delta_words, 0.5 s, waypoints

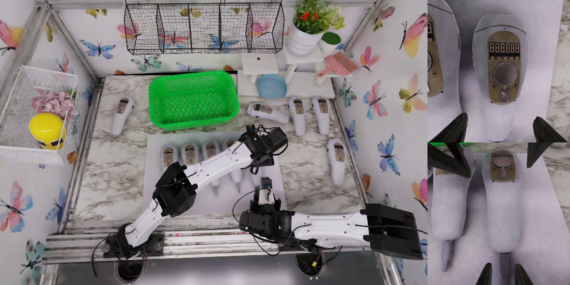R 185 843 211, -4 58 81, 100 -1 6, 22. L 169 799 320, 17 95 26, 98 -20 7, 70. Camera 894, 1 90 44, 100 -2 0

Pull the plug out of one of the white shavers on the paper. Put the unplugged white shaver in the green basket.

R down 32 away 8 tipaway 0 close 1 L right 12 down 58 near 2 ccw 1 close 1
